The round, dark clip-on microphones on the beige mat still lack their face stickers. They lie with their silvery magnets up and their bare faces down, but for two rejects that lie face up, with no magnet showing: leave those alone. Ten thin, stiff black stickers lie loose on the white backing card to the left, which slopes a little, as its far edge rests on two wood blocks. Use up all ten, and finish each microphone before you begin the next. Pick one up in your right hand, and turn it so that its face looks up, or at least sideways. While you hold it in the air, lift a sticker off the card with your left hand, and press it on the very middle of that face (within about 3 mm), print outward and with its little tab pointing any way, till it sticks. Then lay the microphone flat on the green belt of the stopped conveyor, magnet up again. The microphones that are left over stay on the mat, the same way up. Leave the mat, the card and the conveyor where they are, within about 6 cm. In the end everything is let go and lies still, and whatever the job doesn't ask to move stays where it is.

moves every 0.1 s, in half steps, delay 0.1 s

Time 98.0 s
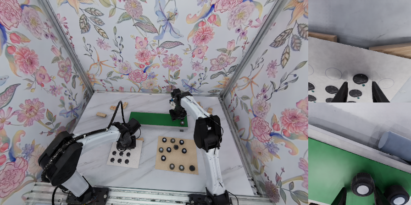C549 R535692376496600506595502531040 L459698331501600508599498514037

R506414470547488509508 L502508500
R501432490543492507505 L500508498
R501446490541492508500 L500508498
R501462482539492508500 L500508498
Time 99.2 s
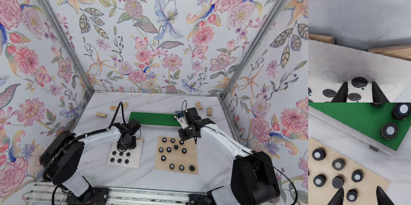C549 R542682343487594530591499541048 L459700331501600508599498514037

R501516456512490499500 L500502500
R500522460508492500500
R500536464502490496500 L500504500
R499538476498490496500
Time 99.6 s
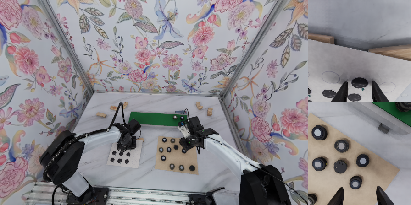C549 R543687332487595527589500545048 L459700331501600508599498514037

R495530490500490496500
R496532496498490494500
R496538498494490494500 L500502500
R496536498494490494500
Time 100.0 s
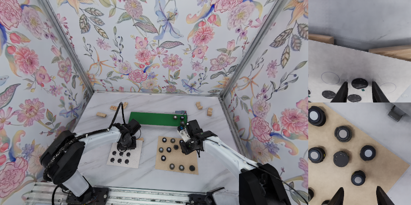C549 R544692328488597520587500548048 L459700331501600508599498514037

R496532500494490494500 L500504500
R496526504496492494500
R494520506498492496500
R495516508500494496500 L500504500
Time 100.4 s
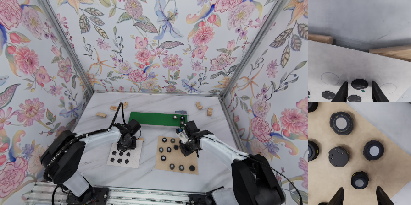C549 R544697327490599513586502551048 L459700331501600508599498514037

R493512512502496498500 L500504500
R493508514 L500504500
R493508516502496498500 L500504502
R493506518 L500506502
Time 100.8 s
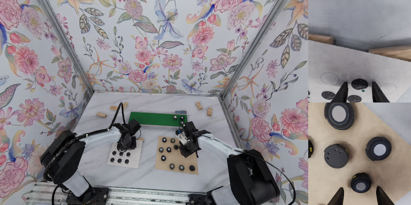C549 R544699326492599509586503551048 L459701331501600508599498514037

R491506519504496498500 L500506500
R493506516 L500506502
R493502516506498500500 L500506500
R493498518508498500500 L500506500
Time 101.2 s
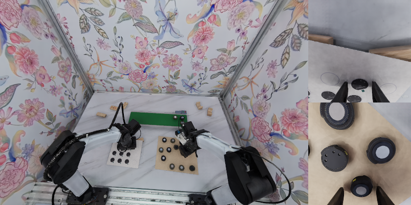C549 R544701326492599507586503552048 L459701331501600508599497514037

R493496518508498500500 L498506500
R493496518508498500500 L498504500
R493498518508498500500 L498504500
R495498516508498500500 L498504500
R497498514506498500500 L498504500
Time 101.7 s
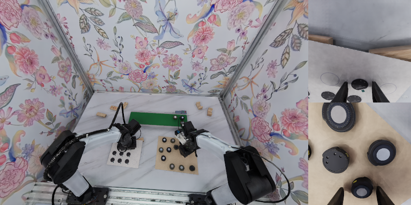C549 R543701326492599508585503552048 L459701331502600509599497514037

R499498510 L498504500
R500500506 L498504500
R500500504 L498504500
L498504500
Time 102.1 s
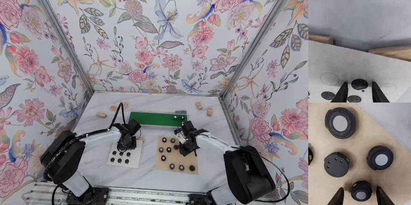C549 R543701328491599510585502553048 L459701331502600509599497514037

L498504500
L498504500
L498504500
R500500500500502500475 L498504500
R500500498500502500475 L498504500
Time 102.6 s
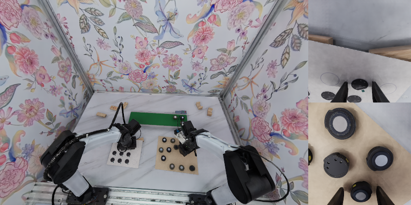C549 R543701328492599510585502553037 L459701331502600509599497514037

R500500498500500500486 L498504500
R500500498500500500494 L498504500
R500500498500500500494 L498504500
R500500498500500500494 L498504500
R500490498500500500504 L498504500
R500480498 L498504500
R498466498496504508500 L498504500
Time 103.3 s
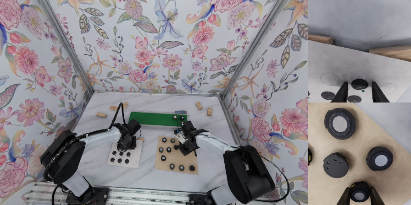C549 R543701328492599509585502553029 L459701331502600509599497514037

R496456498495506518500 L498504500
R492442496492510533500 L498504500
R485434491491512543500 L498504500
R473426488487512551500 L498504500
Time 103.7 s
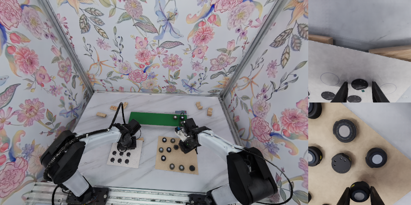C549 R542694329483598509586511549029 L459701331502600509599497514037

R459420484487510555500 L498504500
R447418481486510559500 L498506500500500502483
R441416482486510559500 L498506500500500502483
R437414480486512561500 L496506498500500502491
